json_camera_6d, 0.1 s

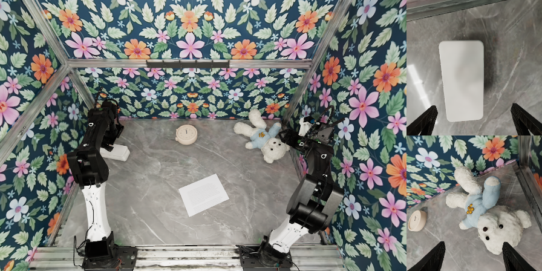R 387 7 917, -24 -25 94, 87 38 32, 71. L -463 33 1019, -24 50 83, 21 -81 54, 92. Camera 935, 1 -61 -79
{"right": {"position": [0.387, 0.007, 0.917], "rotation": [0.433, -0.893, -0.125, 0.869, 0.376, 0.321], "gripper": 0.071}, "left": {"position": [-0.463, 0.033, 1.019], "rotation": [-0.949, -0.302, -0.094, 0.205, -0.814, 0.544], "gripper": 0.092}}

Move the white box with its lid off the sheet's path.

{"right": {"position": [0.387, 0.007, 0.917], "rotation": [0.432, -0.893, -0.126, 0.869, 0.376, 0.321], "gripper": 0.072}, "left": {"position": [-0.474, 0.078, 1.063], "rotation": [-0.956, -0.289, -0.052, 0.196, -0.762, 0.617], "gripper": 0.092}}
